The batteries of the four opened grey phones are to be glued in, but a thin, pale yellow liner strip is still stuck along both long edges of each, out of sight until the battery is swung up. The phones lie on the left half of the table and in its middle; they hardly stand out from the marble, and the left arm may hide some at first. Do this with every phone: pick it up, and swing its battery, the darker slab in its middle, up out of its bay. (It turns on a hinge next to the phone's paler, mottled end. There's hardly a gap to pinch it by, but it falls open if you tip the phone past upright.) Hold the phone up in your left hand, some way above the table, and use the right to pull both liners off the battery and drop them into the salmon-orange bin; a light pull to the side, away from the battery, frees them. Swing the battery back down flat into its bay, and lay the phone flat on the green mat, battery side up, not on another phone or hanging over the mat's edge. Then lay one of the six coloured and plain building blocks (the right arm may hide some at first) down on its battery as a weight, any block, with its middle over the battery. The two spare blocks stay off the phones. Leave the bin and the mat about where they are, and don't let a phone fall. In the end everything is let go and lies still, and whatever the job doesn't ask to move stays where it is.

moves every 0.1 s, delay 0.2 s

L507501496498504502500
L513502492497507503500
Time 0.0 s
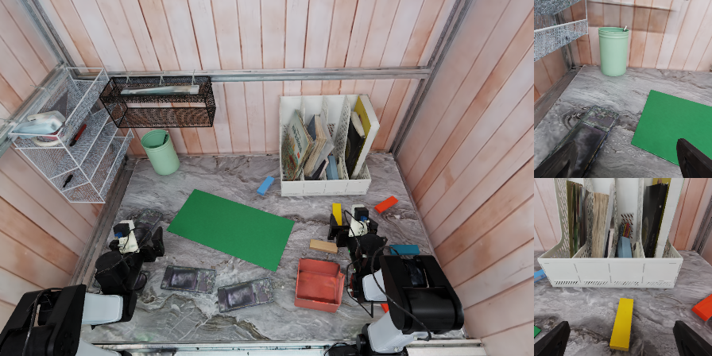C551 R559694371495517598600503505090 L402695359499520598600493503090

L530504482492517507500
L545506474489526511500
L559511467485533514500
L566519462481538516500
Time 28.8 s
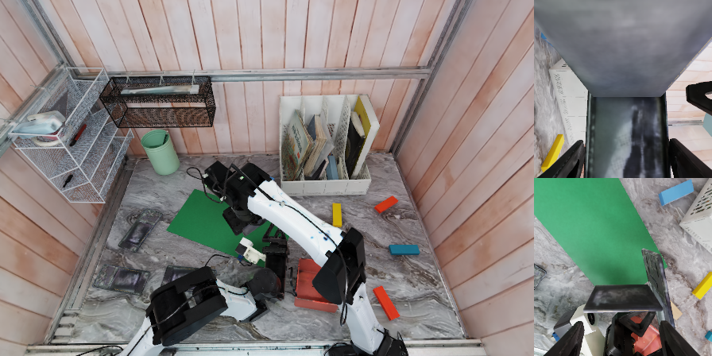C551 R485673355503595531581480555065 L505684357509486599488402487075

R500503501497500501500
R499505503495500502500
R499506504495500502500
R498506503496500502500
R498504500
R498503499
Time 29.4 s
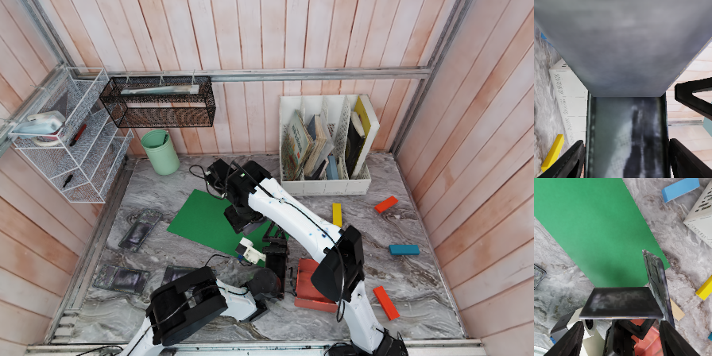C551 R485675356502596527582483555065 L505684357509486599488402487075

R498502500
hold
hold
hold
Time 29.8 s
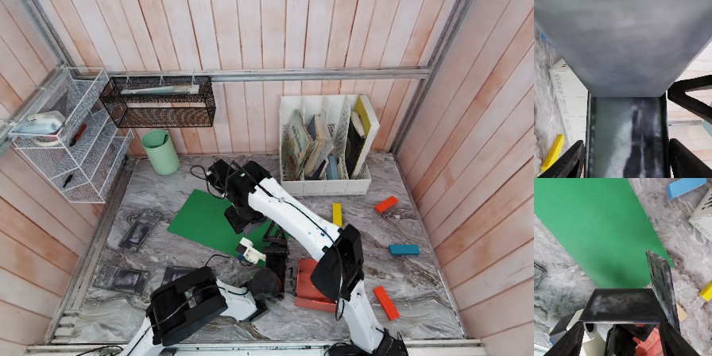C551 R485676356501597526582484555065 L505684357509486599488402487075

R499500500
R499502500
R500503500
R500502501
R500500501
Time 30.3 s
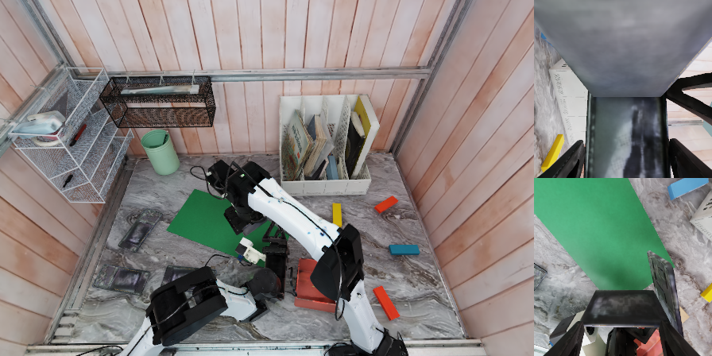C551 R485678356501597525582484556065 L505684357509486599488402487075

R500500501
L500497500
R499497500 L499496500
R499497500 L499495500
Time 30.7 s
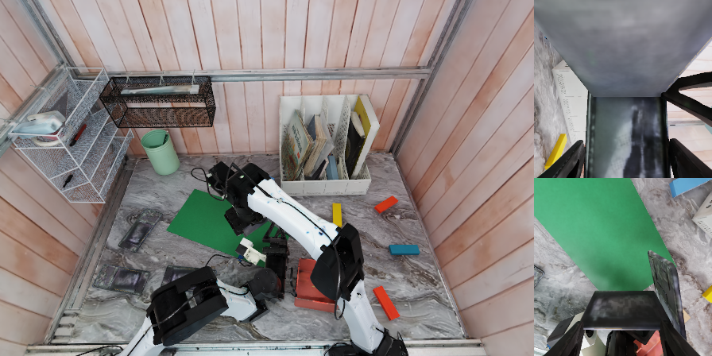C551 R485679356502597525582484556065 L505685357509487599489401488075

R499496500 L500495499
R499496500 L500495499
R499496500 L500495500
R499497500 L499495500
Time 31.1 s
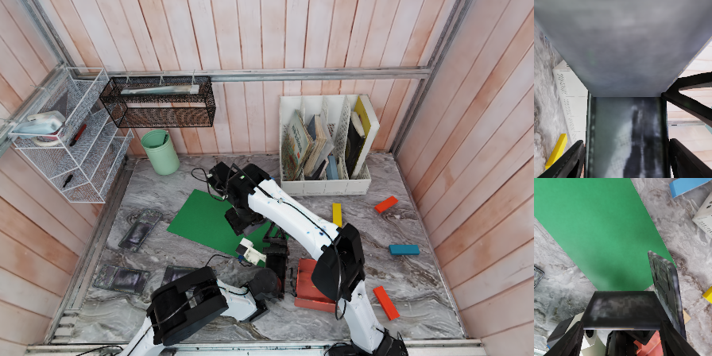C551 R485679356502597525582484556065 L505685357509487599489401488075

R500497500 L500496500
R500498500 L500496500
L500497500
L500498500
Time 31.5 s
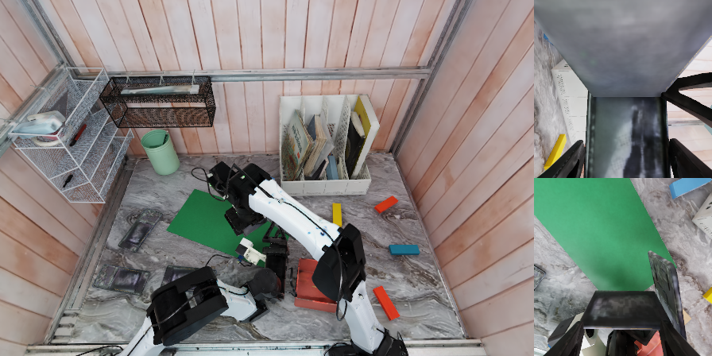C551 R485678356500597526582485555065 L505684357509486599489401487075

L500498500
L500498500
L500498500
L500498500
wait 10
R500500501500500499477
R500500501500500499477
R499500500500500500487
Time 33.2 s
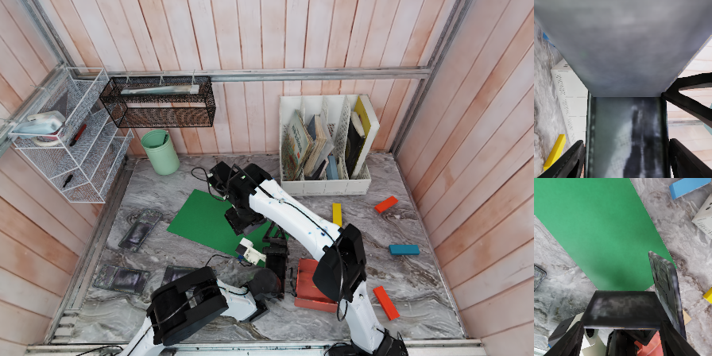C551 R485678356501596526582484555056 L505684357508486599489401487075

R499500499499500500492
R499500499499500500492
R499500499499500500492
R498493498
R498486497
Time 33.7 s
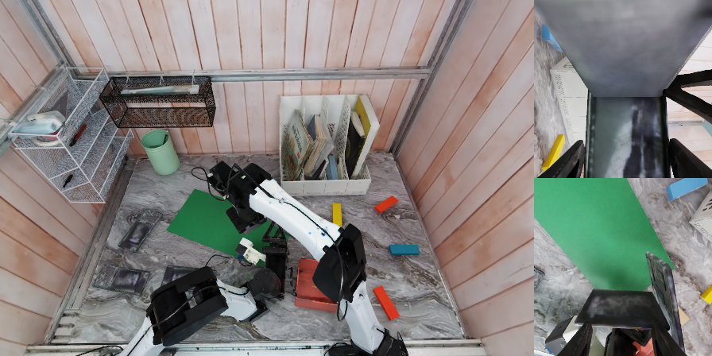C551 R485678356501596527582484555051 L505684357508486599488402487075

R496474496505500504490 L500503500
R496465496510499507490 L500509500
R494456495516499511490 L500514500
R493443494522498516490 L500515501497500502490
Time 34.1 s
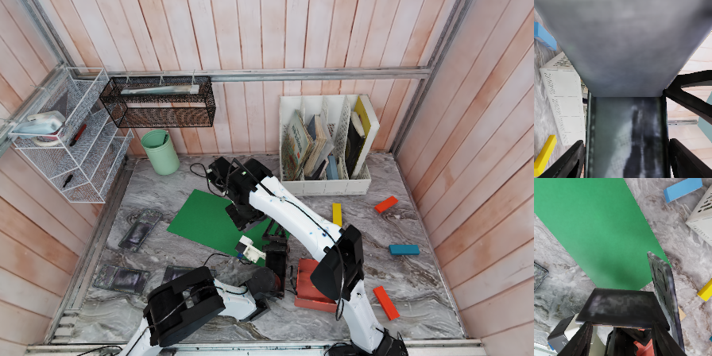C551 R485674356501596527582484556051 L505680356508483598487402484075

R493440495522498517490 L501518501496500503490
R492440496520499517490 L501523502495499505490
R491449499516499515490 L500529503494499506490
R496475502509501507490 L498520502496498505490
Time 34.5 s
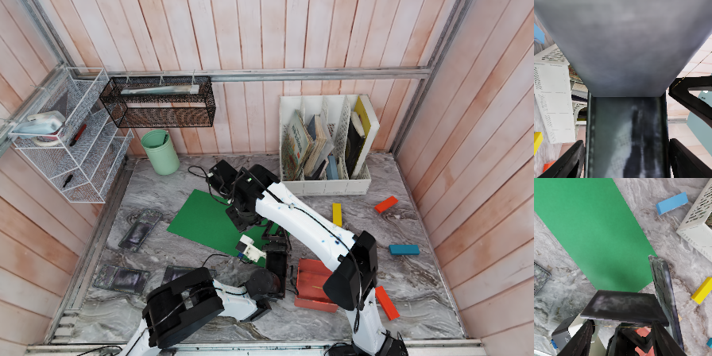C551 R484663354490591541582484555051 L506678356510482598483403484075

R498496505504502502490 L497508501499499502490
R498502504 L497499500
R498503504 L498495500
R499503503 L498495500
